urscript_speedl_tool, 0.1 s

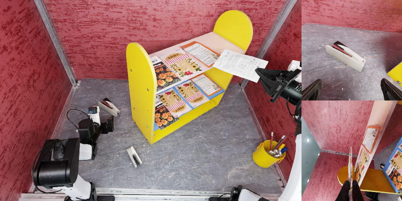R 355 368 428, -58 4 82, 18 98 8, 4. L -236 778 524, 14 32 94, 98 -15 -9, 88. Camera 871, 1 77 64, 100 -2 0

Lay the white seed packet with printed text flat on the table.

speedl(in_tool([-0.108, 0.073, -0.034, -0.04, -0.29, -0.05]), a=5) # right
rq_move(255) # right
speedl(in_tool([0.000, 0.000, 0.000, 0.00, 0.00, 0.00]), a=5) # left
rq_move(0) # left
